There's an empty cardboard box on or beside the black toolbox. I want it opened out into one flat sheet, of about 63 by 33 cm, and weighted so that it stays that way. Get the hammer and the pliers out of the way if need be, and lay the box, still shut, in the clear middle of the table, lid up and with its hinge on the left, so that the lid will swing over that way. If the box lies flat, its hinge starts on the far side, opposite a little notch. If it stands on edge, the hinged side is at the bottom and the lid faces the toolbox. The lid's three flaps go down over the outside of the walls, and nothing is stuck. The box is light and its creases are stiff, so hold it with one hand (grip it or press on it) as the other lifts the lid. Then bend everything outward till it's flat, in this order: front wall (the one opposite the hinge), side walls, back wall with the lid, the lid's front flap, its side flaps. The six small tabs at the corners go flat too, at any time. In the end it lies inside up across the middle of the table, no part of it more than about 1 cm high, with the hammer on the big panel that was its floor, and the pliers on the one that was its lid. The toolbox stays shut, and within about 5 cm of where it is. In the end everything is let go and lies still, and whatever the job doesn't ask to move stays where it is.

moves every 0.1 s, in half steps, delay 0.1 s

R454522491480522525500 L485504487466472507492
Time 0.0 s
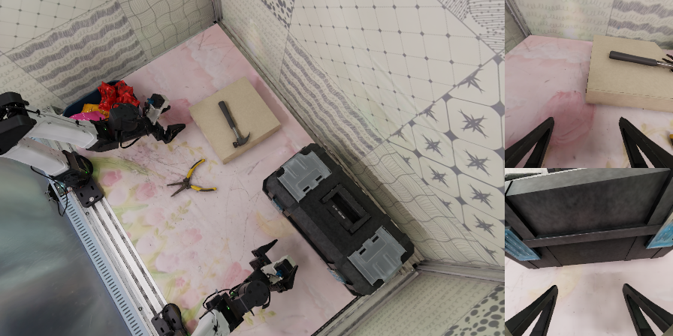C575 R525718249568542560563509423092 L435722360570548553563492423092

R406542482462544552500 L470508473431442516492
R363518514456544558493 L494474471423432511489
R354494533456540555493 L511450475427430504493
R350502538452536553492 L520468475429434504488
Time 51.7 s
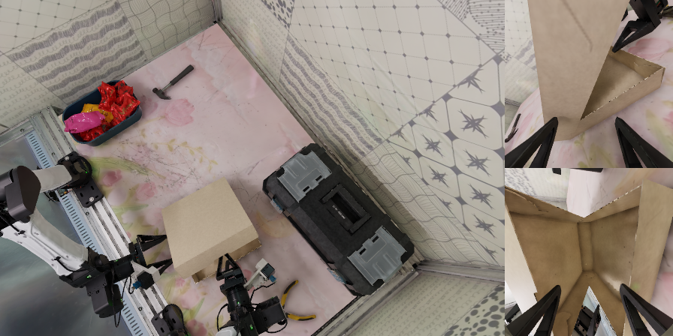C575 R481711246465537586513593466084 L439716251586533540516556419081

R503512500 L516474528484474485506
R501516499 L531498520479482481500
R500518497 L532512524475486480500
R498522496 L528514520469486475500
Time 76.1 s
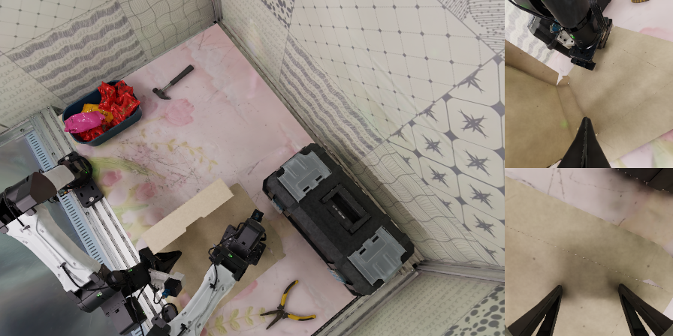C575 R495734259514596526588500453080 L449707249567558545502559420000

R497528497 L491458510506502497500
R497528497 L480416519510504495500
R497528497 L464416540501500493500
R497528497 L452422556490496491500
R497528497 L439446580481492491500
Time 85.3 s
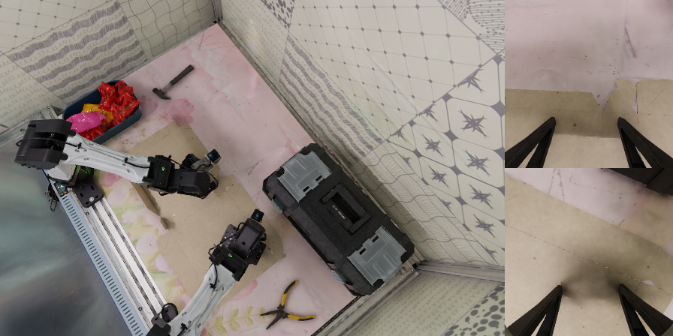C575 R496734260514595527588500453080 L461730311538585536563504422088

R495528493 L367460396463492544500
R497528494 L370458402463490544500
R495528493 L395452408468494533500
R494528495 L415450410471500523500
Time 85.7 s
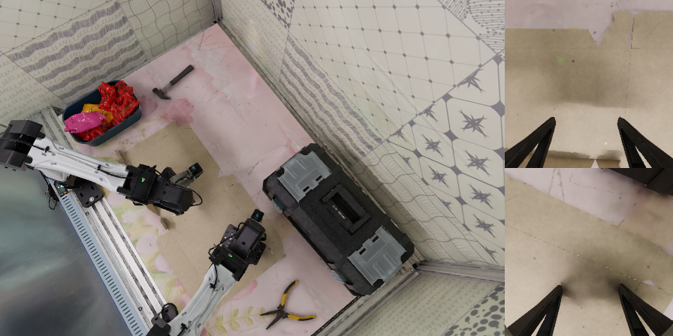C575 R496734260514595527588500453080 L443724295521596520562503421088

R495528493 L447462439481500512500
R495528493 L471474466488498508500
R495528493 L489484488493494505500
R495528493 L497488494497494503500
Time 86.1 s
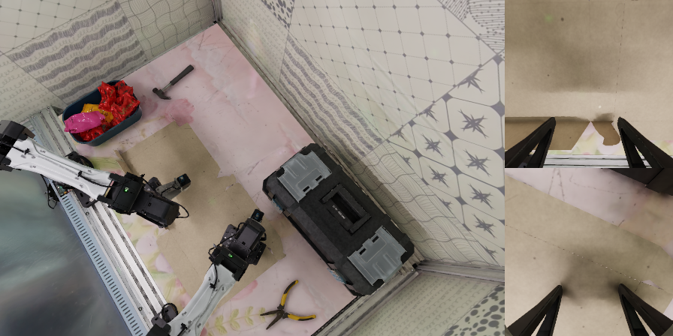C575 R496734260514595527588500453080 L434720285514598511559501420088

R495528493 L501488496
R495528493 L504488496
R495528493 L503490497
R495528493 L499496499
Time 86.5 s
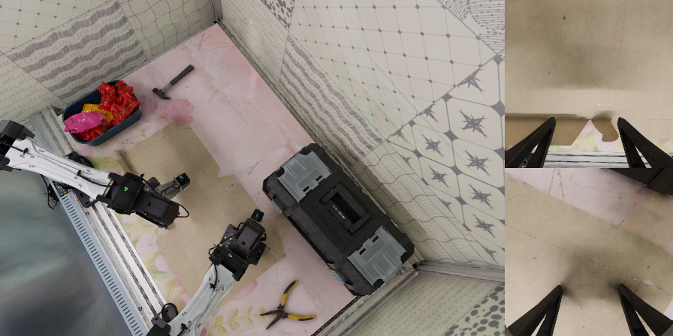C575 R496734260514595527588500453080 L434719285514598511561500421088

R497528494
R495528493
R494528495
R495528493
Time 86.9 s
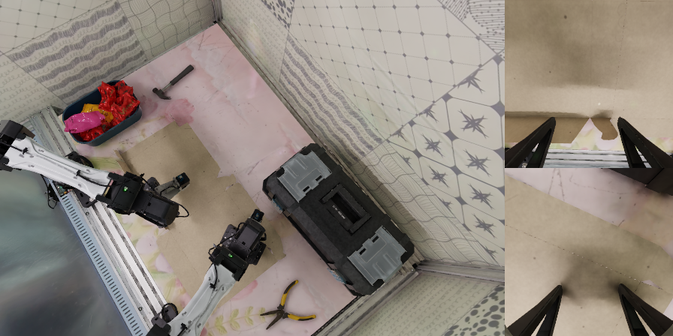C575 R496734260514595527588500453080 L434719285513599511562500421088

R495528493
R495528493 L498518496498500496500
R494528495 L495534490495498493500
R497528494 L482544487497492494500
R497528494 L472542483498488496500
R496528496 L454526456497492494500
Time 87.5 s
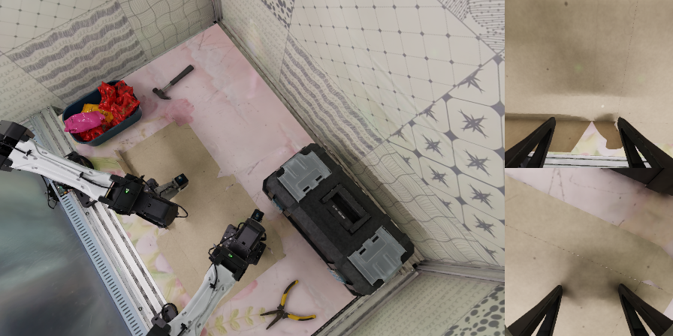C575 R496734260514595527588500453080 L432724284512599511563501422088

R494528495 L434518435497496492500
R495528493 L437520438497502492500
R497528494 L452526452498502493500
R495528493 L475536474
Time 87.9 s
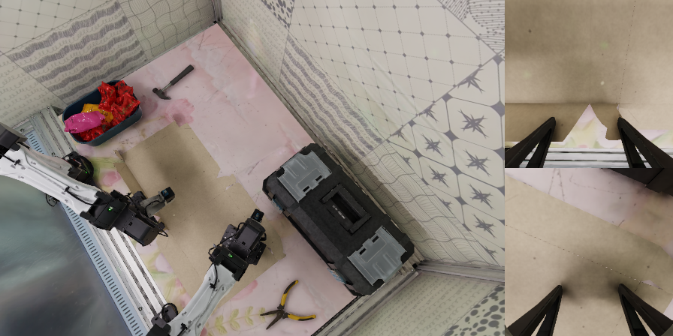C575 R496734260514595527588500453080 L423726276514599510562499421088

R494528495 L485538487500498497500
R495528493 L493540493
R497528494 L494544495
R495528493 L492552500
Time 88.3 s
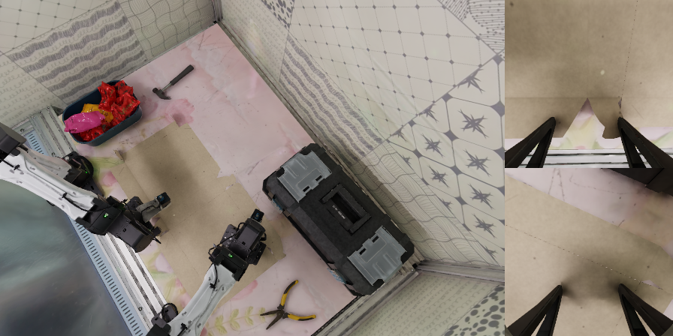C575 R496734260514595527588500453080 L419730272515598508562497421088

R495528493 L488558505503500503500
R495528493 L468550520511502512500
R495528493 L452538532518504522500
R494528495 L468488530512510516500
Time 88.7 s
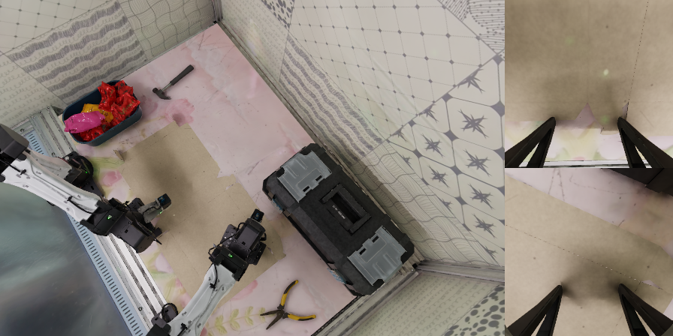C575 R496734260514595527588500453080 L419734272516598508562496421088

R495528493 L480444528509514511500
R495528493 L474444565506518508483
R495528493 L474450595500518500483
R495528493 L450478633502518504472
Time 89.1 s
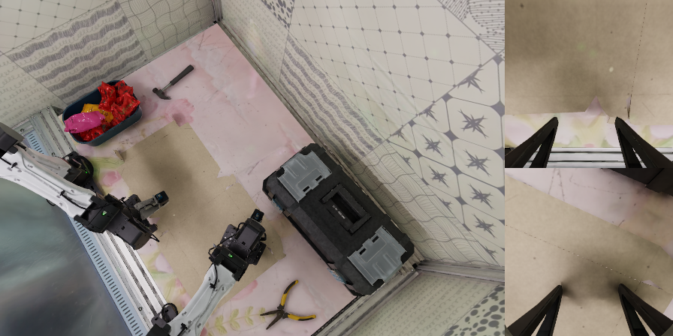C575 R496734260514595527588500453080 L417728277514599509559499419076

R495528493 L430502644506522511482
R495528493 L428506637503528511473
R495528493 L435504629500530508482
R495528493 L443502626500530506472
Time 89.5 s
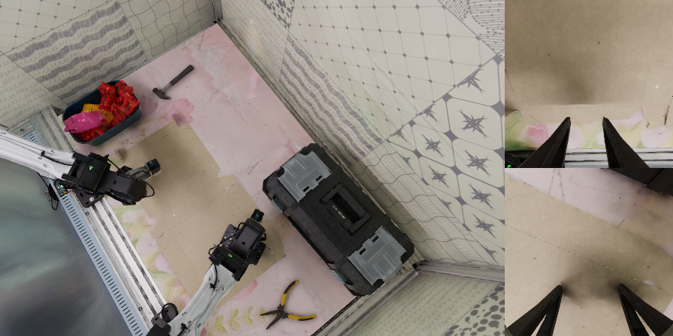C575 R496734260514595527588500453080 L409725300514599509558499419041

R495528493 L448504623500532503481
R494528495 L444506625500518503472
R495528493 L440506626499504504482
R495528493 L429512570498498509495
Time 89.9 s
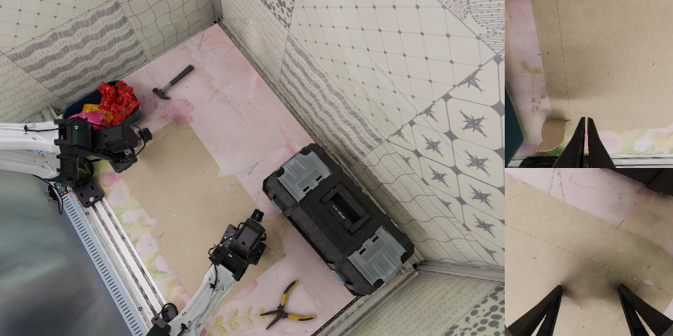C575 R496734260514595527588500453080 L401723324515598510560499420003

R497528494 L420520514494498513500
R495528493 L417522458495506509500
R495528493 L410522438497504503500
R495528493 L429528444500506497500
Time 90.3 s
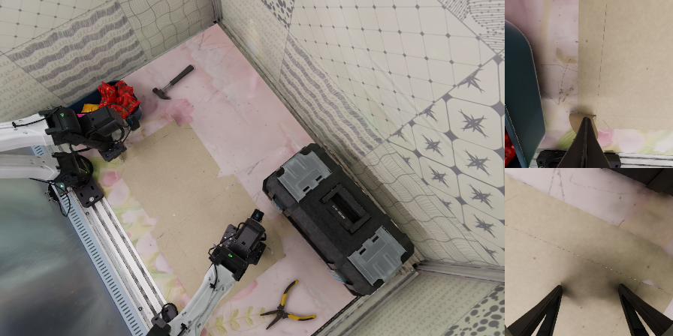C575 R496734260514595527588500453080 L390724329512599511564501423000

R495528493 L451534456500506497500
R495528493 L470542473499504501500
R497528494 L484546482499502501500
R495528493 L492542490
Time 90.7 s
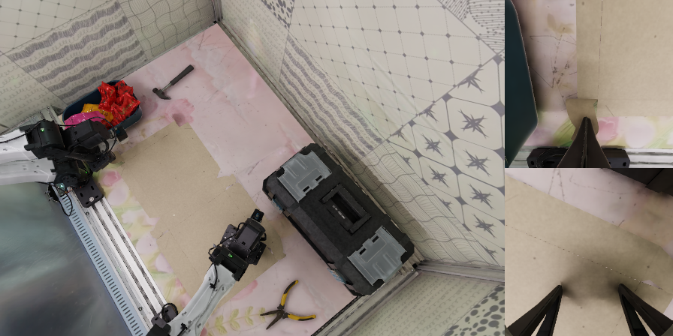C575 R496734260514595527588500453080 L382728323516598512562500421000

R495528493 L498540496
R495528493 L500538497
R497528494 L500538497499500499500
R495528493 L482532490496500507500
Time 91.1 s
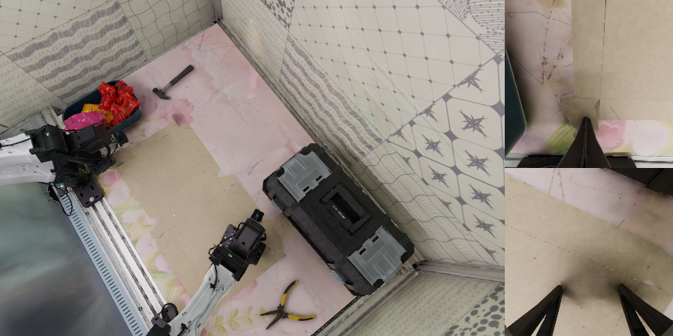C575 R496734260514595527588500453080 L380733321514598511562500421000

R495528493 L485522492496500507500
R495528493 L485518492497500506500
R495528493 L488518495
R495528493 L490518493
R495528493 L490518493
R495528493 L490518493
R495528493 L490518493
R495528493 L490518493
R495528493 L490518493
R495528493 L488518492
R495528493 L488518492
R495528493 L488518492497500506500
R495528493 L490518493
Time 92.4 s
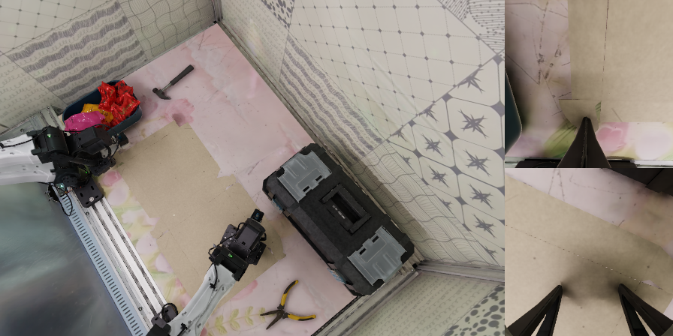C575 R496734260514595527588500453080 L380734321514598511562500421000

R495528493 L522472509507504490500
R495528493 L554428524518506474500
R495528493 L604408558530506455500
R495528493 L642404593542504441500
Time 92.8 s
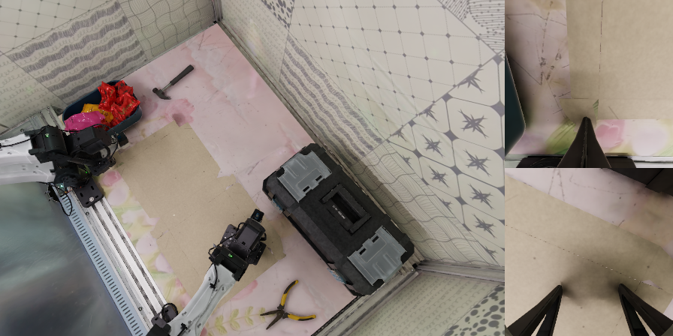C575 R496734260514595527588500453080 L383730322519597513560499420000

R497528494 L649424610545500441500
R495528493 L649434618547500442500
R495528493 L652426621549500439500
R495528493 L654418622552500436500
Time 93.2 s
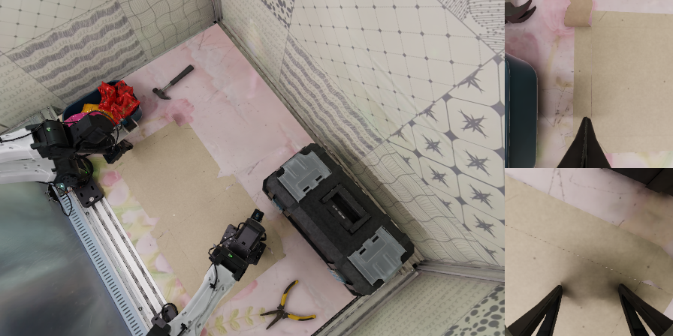C575 R496734260514595527588500453080 L401723334540587528561498421000

R495528493 L627450604542500454500
R495528493 L598480588531500469500
R495528493 L563486562523500480500
R495528493 L542478543519500482500
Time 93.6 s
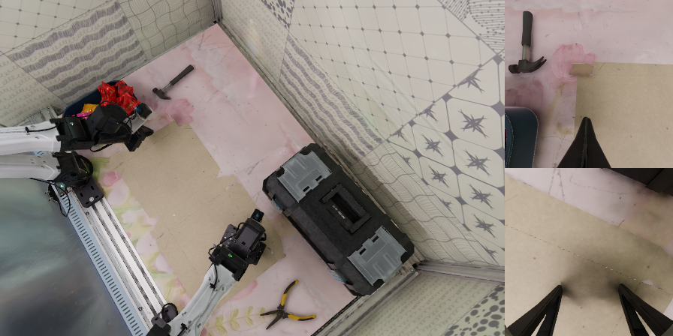C575 R496734260514595527588500453080 L415722345551578537561498421000

R495528493 L531466528518502484500
R497528494 L522472520514500488500
R495528493 L516478518511500491500
R495528493 L515480516511500491500
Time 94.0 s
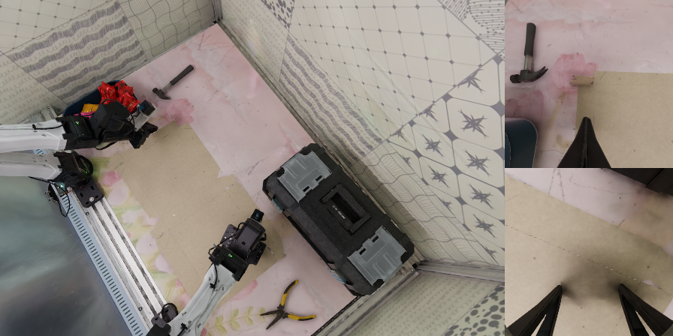C575 R496734260514595527588500453080 L418721349554574540561499421000

R495528493 L512482514510500492500
R494528495 L508488510507500495500
R495528493 L503494506
R497528494
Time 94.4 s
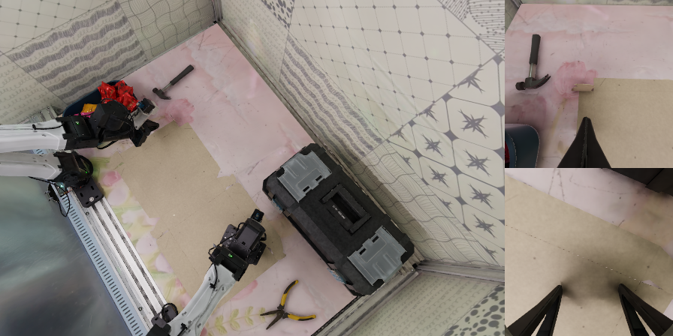C575 R496734260514595527588500453080 L420719350556570543561500421000

R495528493
R495528493
R495528493
R495528493 L516508515503502494500
R495528493 L534512534505502488500
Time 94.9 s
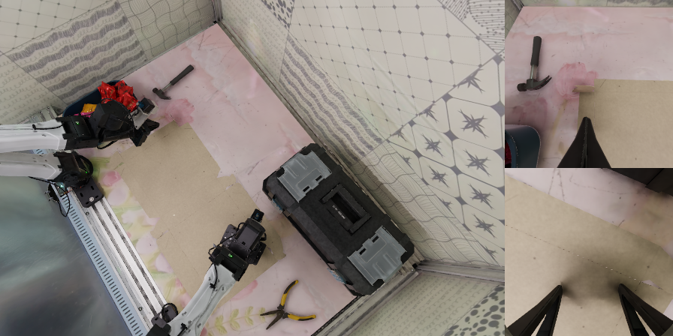C575 R496734260514595527588500453080 L420719351556570544561500421000

R495528493 L543528539502502491500
R494528495 L547534532500504494500
R495528493 L570518542500506494500
R495528493 L592500559502504491500
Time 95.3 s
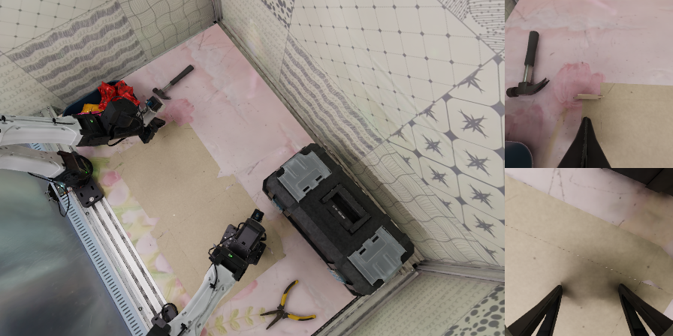C575 R496734260514595527588500453080 L423727356554571544562501422000

R495528493 L597488566505504488500
R495528493 L582492555505502486500
R494528492494498503500 L550508529504504490500
R494528492494498503500 L526520510501504493500
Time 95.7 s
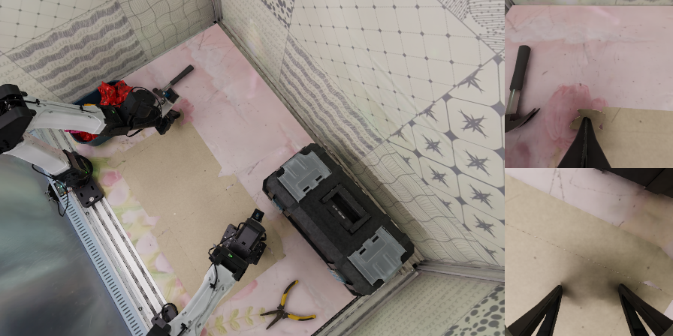C575 R496734260515595527588500452080 L435728365555570545562501422000

R483490477488498508500 L511524497500504494500
R472452459479498514500 L502528491498504496500
R493422448485504511500 L496536486
R518396447494512503500 L493544483494504500500
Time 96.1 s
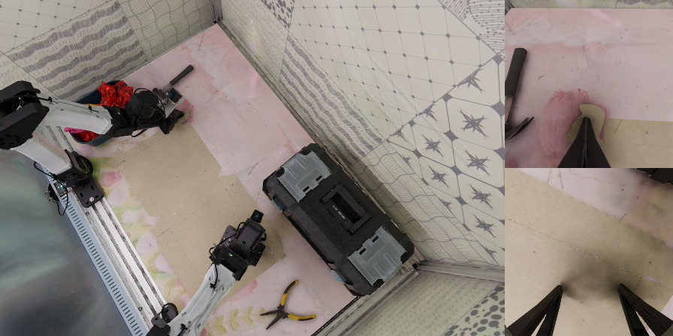C575 R494733257511597522588501452080 L437731367557568547562501422000

R550406429503522497500 L466572464481504521500
R559432411503528497500 L438596444468504538500
R560460392499530501495 L436540440460506547500
R554474387497530503495 L434488435452508556500
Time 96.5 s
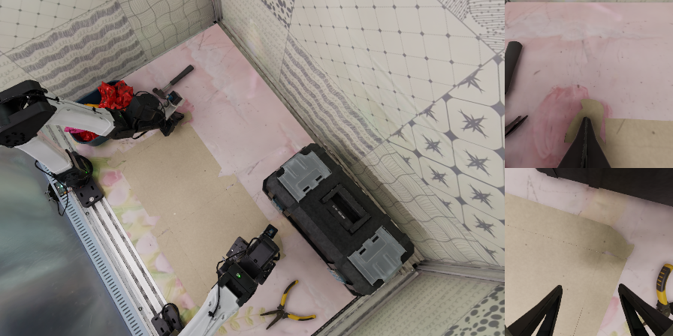C575 R502722248515597521581500442080 L436734366557568547562501422000

R548478387497528503494 L432460465448506561514
R547480389497528503500 L442434504452502551509
R548478393500528503500 L443452548454496545519
R550476394500528503500 L437484561453492546511
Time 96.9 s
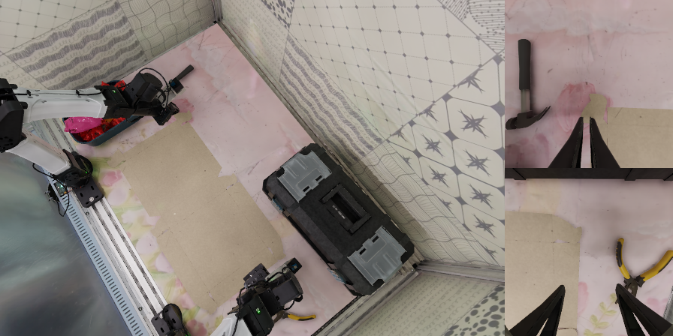C575 R514720226518597514564499423072 L433722370542584535563501422013

R556472399501528501500 L431516559447492549521
R566466403503530497500 L431520553445492550514
R547472442503518497500 L462498587461490532521
R521484476 L492478622477488517514
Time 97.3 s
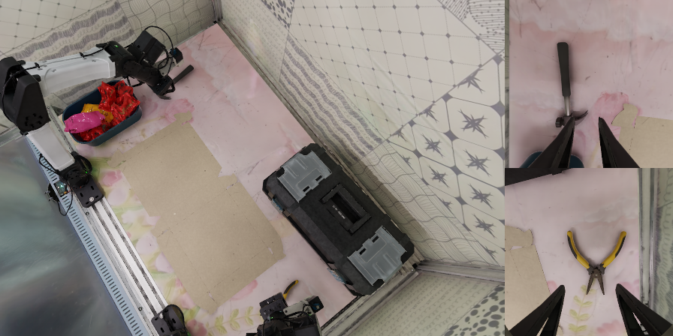C575 R524717208521597509545498411072 L427718390523594524570501428038

R502490504503494503500 L500488578483492509507
R499490510504492501500 L495504517483498509500
R501488511503492500500 L484520461479504511500
R503486511503494500500 L491520457481504510500
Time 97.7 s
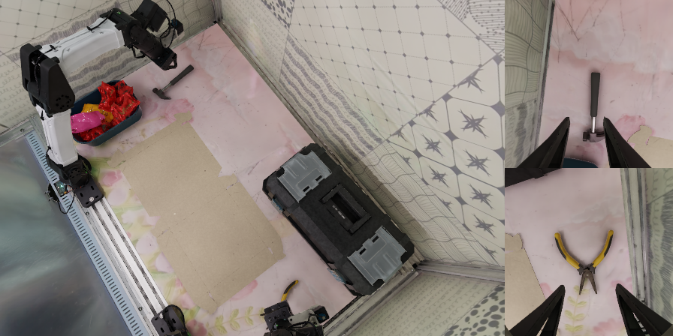C575 R525717205521597508543499410072 L427714407519595524575502433048

R502488510503494500500 L498516469485504505500
R502492507 L500514473488504505500
R499500504 L502512477490504502500
R497500503 L504508487493502502500
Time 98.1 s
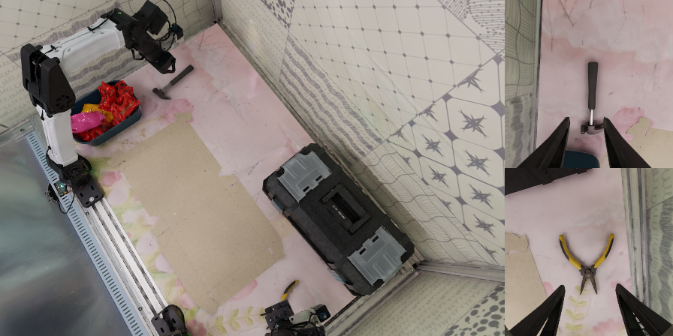C575 R526716206521597510545499410072 L425715404516597520574501433048

L503506494
L501504499
hold
L502494504
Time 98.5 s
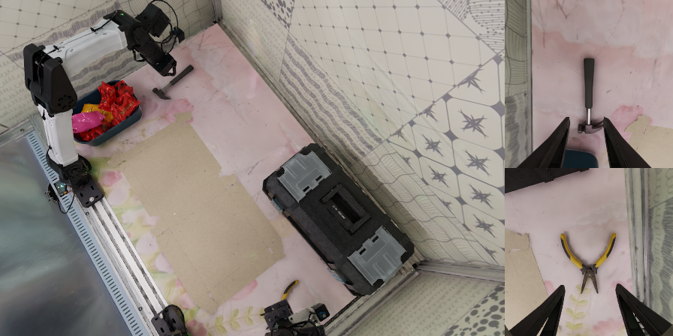C575 R525716206520597510545500411072 L426717402515598516573500432048

L502494504
L502496504
hold
hold
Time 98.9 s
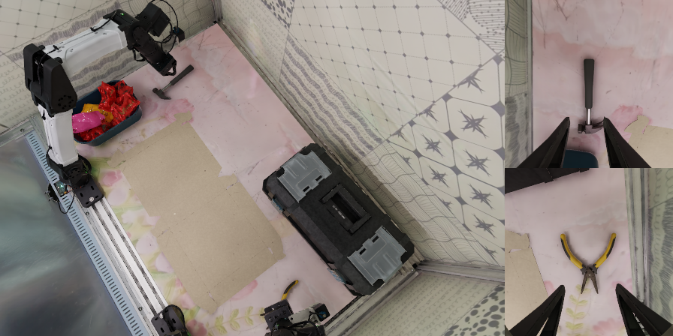C575 R525716206520597510545500411072 L426716403516597516573500432048

R493548496497500503500 L495546490499498501500
R486596495496498507500 L490594478496498504500
R484610494496498507500 L489606477495498506500
R490596493 L495586488
R507554498500498494500 L505552510506498497500
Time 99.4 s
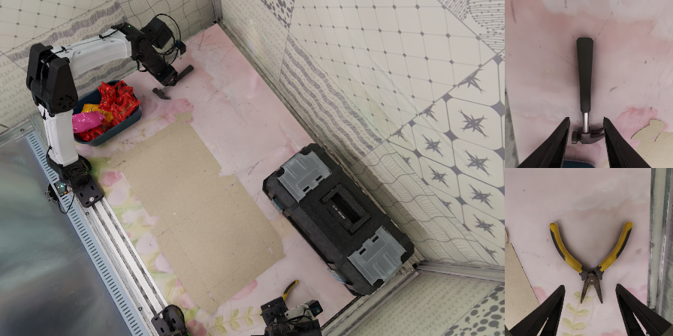C575 R523726206515598509546501411072 L424727399512599512573499431048

R516534501501498487500 L505538512507498495500
R510522498500498492500 L500530506
R501518496 L497524503
R498512496 L496520499
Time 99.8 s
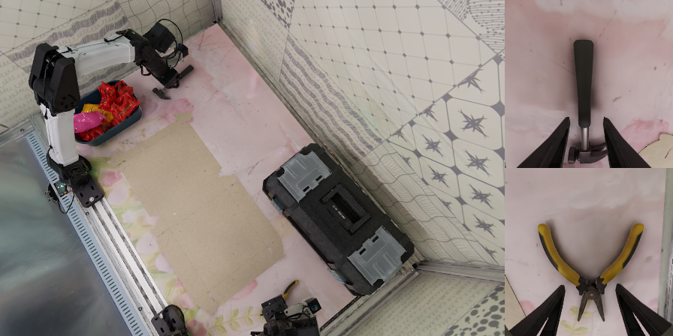C575 R524733206517598510546501411072 L425732400514598514573499431048

R496510496 L494518497
R493512493 L493518496
R491512495 L491518495
R491510495 L491516495
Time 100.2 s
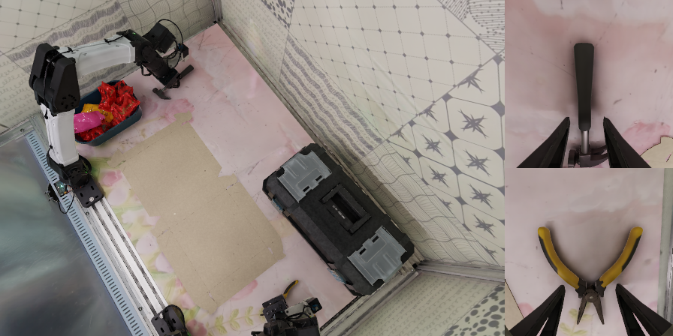C575 R525733206518598510547500412072 L425732400515598515573500431048

R494506495 L496510496
R498502496
hold
hold
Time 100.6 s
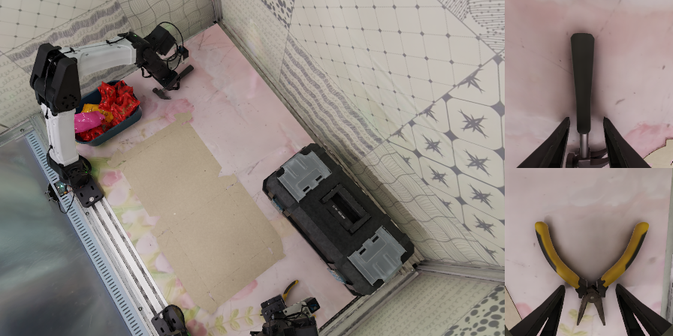C575 R524734206518598510547500412072 L425735399514598514573499432048

hold
hold
R500500500500502500460 L497498500499500501460
R500500500500502500460 L497500500499500501460
R500500500500502500474 L499500499499500501477
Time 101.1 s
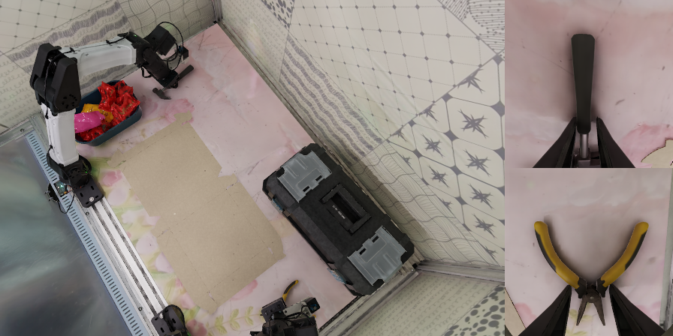C575 R523734206518598509547500412049 L425735400514598514573499432023

R501500499500502500486 L500498500500500500490
R500500500500502500486 L501498501500500500490
R500500500500500500486 L500498503500500500490
R492458509
R484416518500496500490
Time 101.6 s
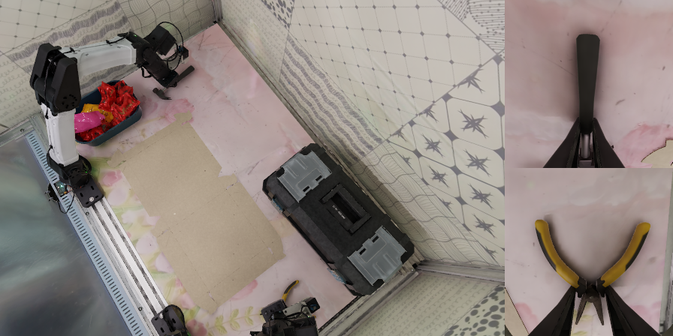C575 R523734206518598509547500412043 L425735400514598514573499432017

R452414559501484499490
R424426596503474497500
R393460619501468501500
R377488615499470507500
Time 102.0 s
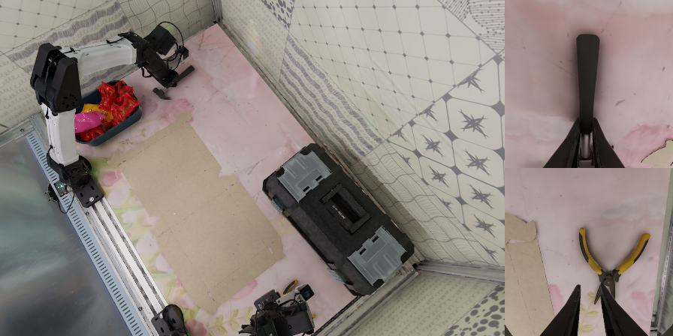C575 R517724217520597512558498418029 L425735400514598514573499432017

R378498608497474506500
R387494608500476503500
R393490613501476499500
R397488614501478499500
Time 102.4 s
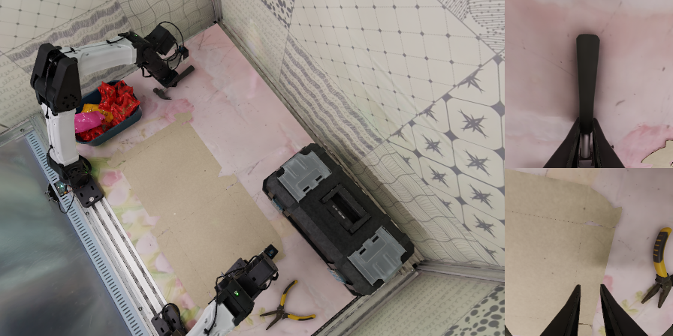C575 R496724237513598514575500434029 L425735400514598514573499432017

R401488618501478499500
R407488624503478500500
R406488625504478498500
R403488625504476498500
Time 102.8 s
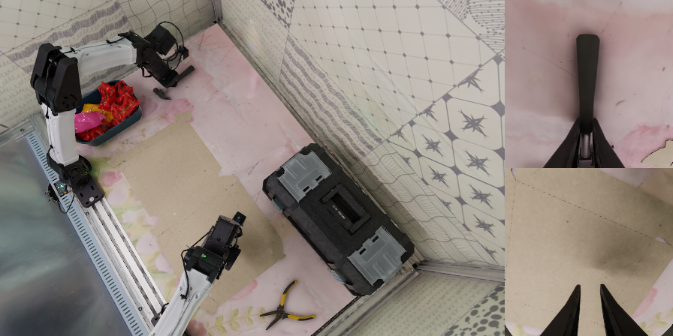C575 R478725257509598515586500449029 L425735400514598514573499432017

R402488627501474499500
R402488627501474499500
R402490624501472499500
R399490619500472500500
